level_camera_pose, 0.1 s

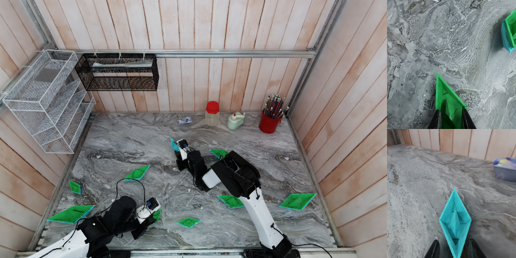R -76 878 604, -52 27 81, 84 1 54, 32. L -169 866 281, 56 74 38, 55 0 -83, 18. Camera 901, 0 76 65, 100 1 0
R481719401448527581584501554032 L458716320556574538555500417018

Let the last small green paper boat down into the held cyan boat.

R481718402448525582584501554033 L458716321556573538556501417017
